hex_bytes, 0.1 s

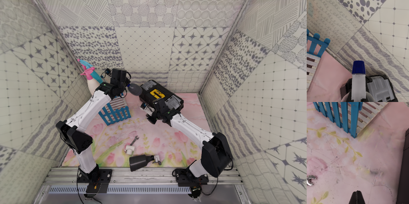R -39 621 383, -61 69 39, 46 -9 88, 0. L -213 456 567, -16 44 88, 73 -55 40, 8. Camera 802, 0 77 64, 100 0 0

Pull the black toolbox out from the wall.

76580082D6FB7C691EFFF7FB77E8A48FC7CB8E8FFF
